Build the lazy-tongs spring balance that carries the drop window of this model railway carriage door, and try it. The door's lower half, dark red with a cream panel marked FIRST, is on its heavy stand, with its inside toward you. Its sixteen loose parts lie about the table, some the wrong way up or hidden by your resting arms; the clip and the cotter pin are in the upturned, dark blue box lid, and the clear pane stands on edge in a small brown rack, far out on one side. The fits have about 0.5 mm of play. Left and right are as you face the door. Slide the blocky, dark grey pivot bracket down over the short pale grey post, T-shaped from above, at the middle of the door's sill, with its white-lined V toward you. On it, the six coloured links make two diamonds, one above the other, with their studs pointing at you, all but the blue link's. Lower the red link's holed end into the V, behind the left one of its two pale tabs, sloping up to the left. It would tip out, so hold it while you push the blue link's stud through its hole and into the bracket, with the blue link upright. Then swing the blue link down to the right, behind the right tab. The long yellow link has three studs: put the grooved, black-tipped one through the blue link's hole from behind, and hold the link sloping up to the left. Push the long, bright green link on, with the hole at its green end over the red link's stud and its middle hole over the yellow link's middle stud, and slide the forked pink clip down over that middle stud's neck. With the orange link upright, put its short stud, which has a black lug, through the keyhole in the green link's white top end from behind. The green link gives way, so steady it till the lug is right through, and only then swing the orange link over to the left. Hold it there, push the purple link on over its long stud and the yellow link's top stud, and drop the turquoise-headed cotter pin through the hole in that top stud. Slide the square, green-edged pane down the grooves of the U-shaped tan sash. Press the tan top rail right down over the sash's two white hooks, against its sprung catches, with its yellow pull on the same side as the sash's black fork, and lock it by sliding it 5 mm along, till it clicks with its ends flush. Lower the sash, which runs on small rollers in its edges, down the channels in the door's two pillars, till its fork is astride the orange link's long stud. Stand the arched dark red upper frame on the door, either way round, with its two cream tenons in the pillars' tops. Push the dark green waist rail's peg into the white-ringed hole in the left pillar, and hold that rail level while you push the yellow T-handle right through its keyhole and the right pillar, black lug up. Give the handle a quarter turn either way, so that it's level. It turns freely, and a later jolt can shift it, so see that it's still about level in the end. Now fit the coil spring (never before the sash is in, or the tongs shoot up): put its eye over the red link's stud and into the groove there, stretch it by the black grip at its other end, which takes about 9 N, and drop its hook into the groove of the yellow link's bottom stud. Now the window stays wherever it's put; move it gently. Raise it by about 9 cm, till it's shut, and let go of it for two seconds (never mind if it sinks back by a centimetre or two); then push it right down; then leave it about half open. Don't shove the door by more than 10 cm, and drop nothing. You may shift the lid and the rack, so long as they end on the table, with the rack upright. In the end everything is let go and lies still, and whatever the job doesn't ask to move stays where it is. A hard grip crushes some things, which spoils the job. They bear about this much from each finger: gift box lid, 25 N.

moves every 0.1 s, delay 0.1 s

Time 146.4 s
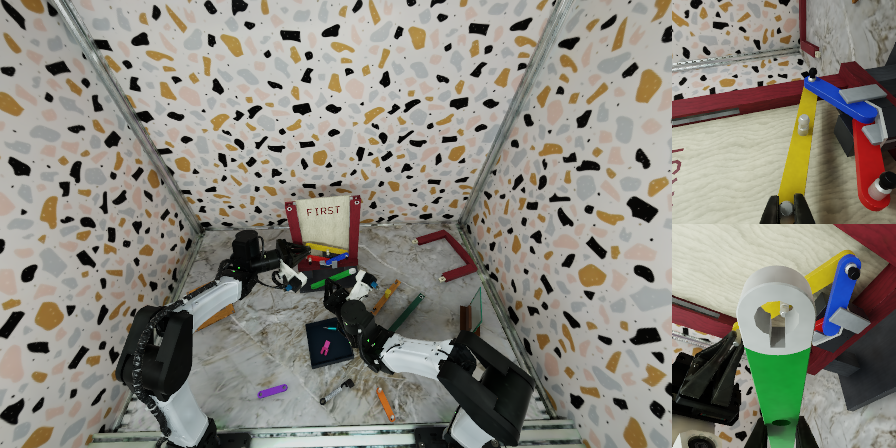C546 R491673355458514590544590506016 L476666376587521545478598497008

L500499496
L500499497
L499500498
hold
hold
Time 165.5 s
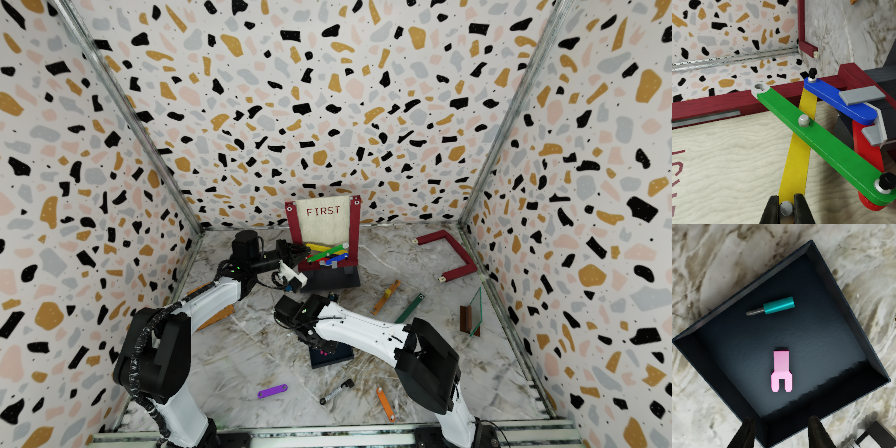C546 R488702321506598519593501464031 L476666375586522546477597497008

R498525510502500503500
R498522511502500503500
R496518512502500503500
R497518510502499503500
R499517509
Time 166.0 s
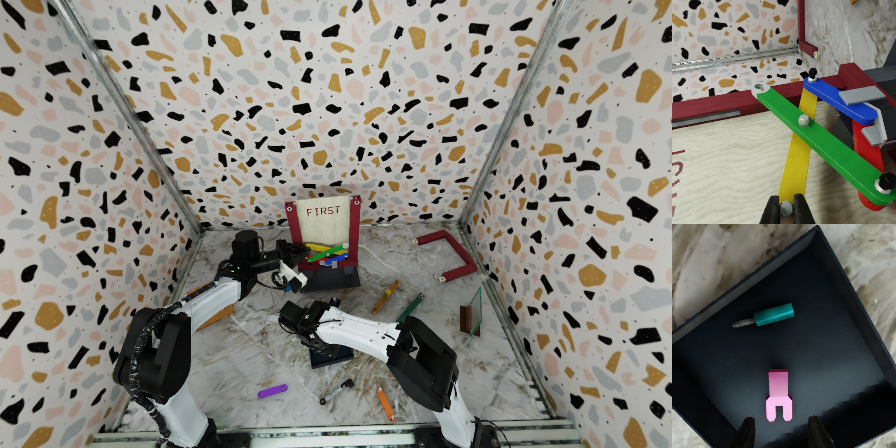C546 R489711322506598519593501464031 L476666375586522546477597497008

R499514508501499501500
R498511508
R499511508
R500511507
R501509506
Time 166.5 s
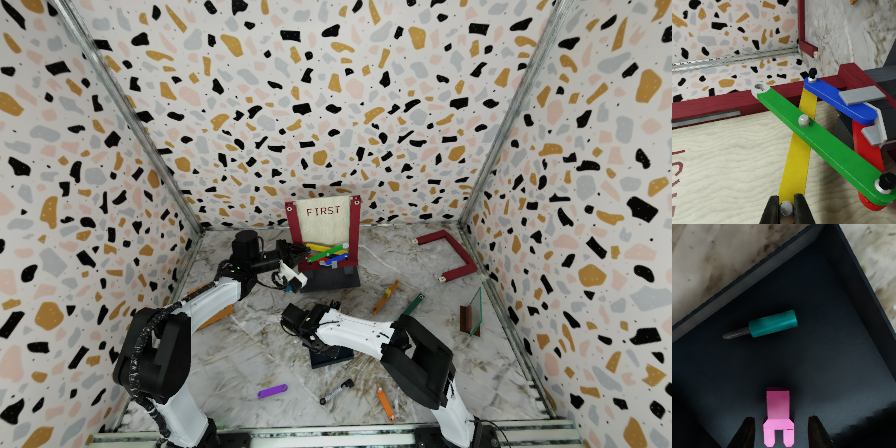C546 R489715323506598519593501464031 L476666375586522546477597497008

R500508506
R500508507
R500507507
R500506506
R500504506
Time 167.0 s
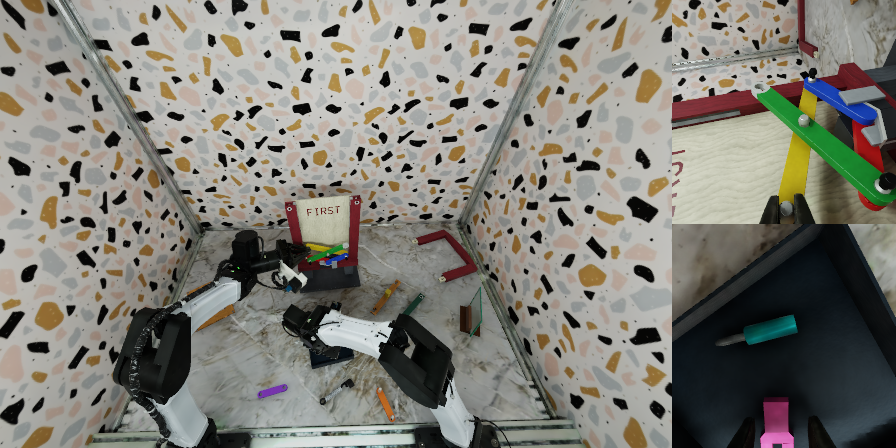C546 R490717323506598519593502464031 L476666375586522546477597497008

R500503505
R500503505
R500503505
R500503504
R501502503
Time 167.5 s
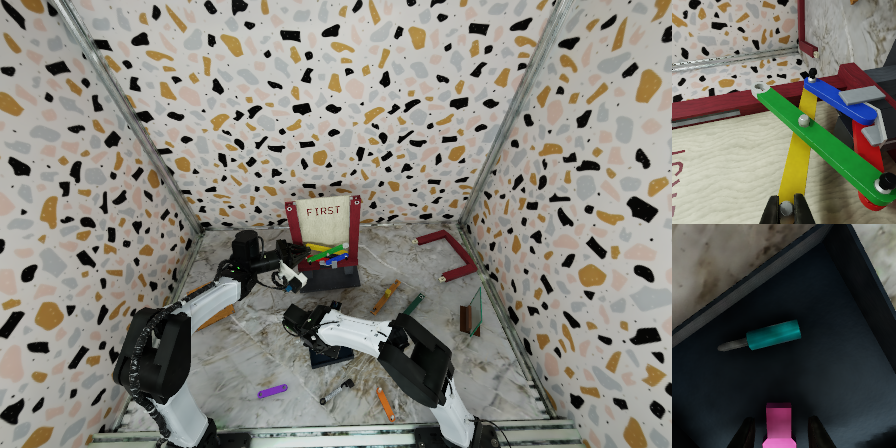C546 R489718324505598520593502464031 L476666375586522546477597497008

hold
hold
hold
R501501501500500499475
R501501501499500499475
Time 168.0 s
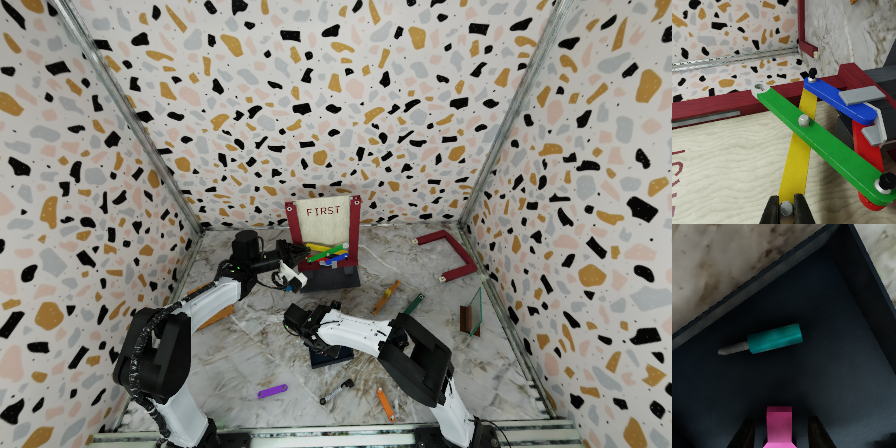C546 R490718324505598520594502465025 L476666375586522546477597497008

R499501501500500500487
R498501500500500500494
R498501500500500500494
R499501500500501500494
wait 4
R500496499
R501491499499500499490
R500477500500499500490
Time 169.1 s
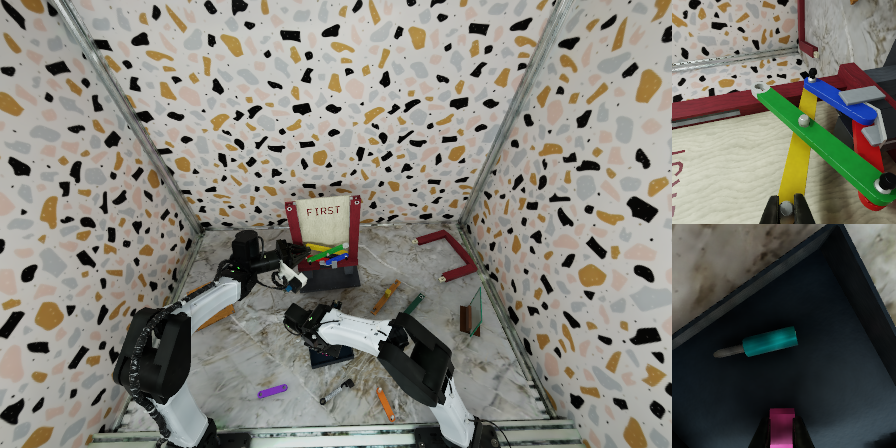C546 R490718324506598520594501465013 L476666375586522546477597497008

R498464502501498501490
R495449511509492506490
R492439519517485510490
R493432529530478514490
R492429538540474516490
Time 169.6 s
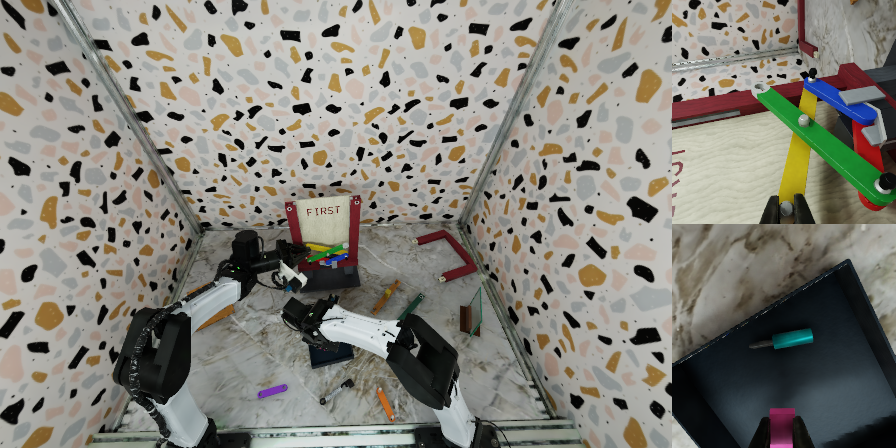C546 R488709327500597526596507473013 L476666375586522546477597497008

R494431543547474515490
R490430548552476514490
R490426549556480512490
R490419548560484511490
R493411547562491509490
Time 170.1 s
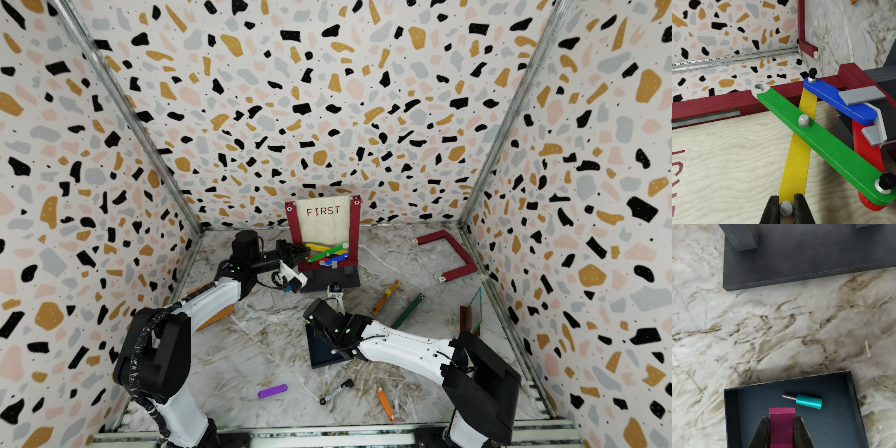C546 R490696338476574563597522511013 L476666375586522546477597497008

R497404546564496509490
R501401544564503508490
R507400540563509507490
R509411537557515505490
R512421533552519504490
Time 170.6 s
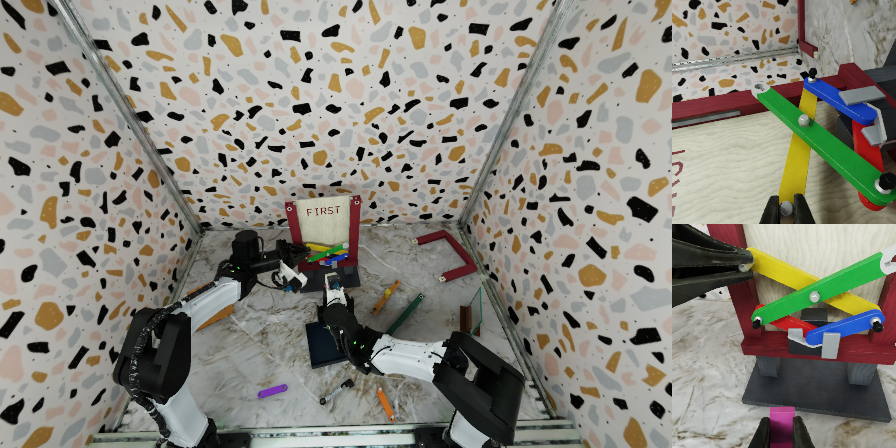C546 R490678354470522593595508529013 L476666375586522546477597497008

R511435526541518504490
R508440520532515506490
R507443509523509509490
R506451502516505509490
R506463498511503508490
